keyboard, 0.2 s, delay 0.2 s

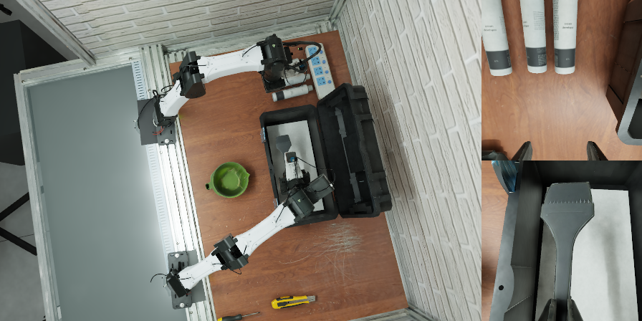R 161 1203 123, -12 78 61, 98 -1 20, 11. L 100 1163 426, 5 100 1, 25 0 -97, 46. Camera 1332, -1 99 13, 100 1 0

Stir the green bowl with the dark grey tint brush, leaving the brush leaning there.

R> a21 r14 s13 k6 q3 l5 x11 L> x1
